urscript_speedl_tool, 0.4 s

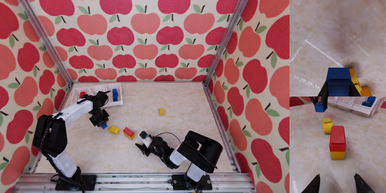R -37 831 342, -73 41 55, 60 0 80, 56. L -273 800 440, 1 100 2, 75 -2 66, 31. Camera 873, -1 77 64, 100 1 0

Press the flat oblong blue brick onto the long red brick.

speedl(in_tool([0.000, 0.000, 0.000, 0.00, 0.00, 0.00]), a=5) # right
rq_move(105) # right
speedl(in_tool([-0.104, 0.075, -0.051, -0.01, -0.01, -0.12]), a=5) # left
rq_move(216) # left
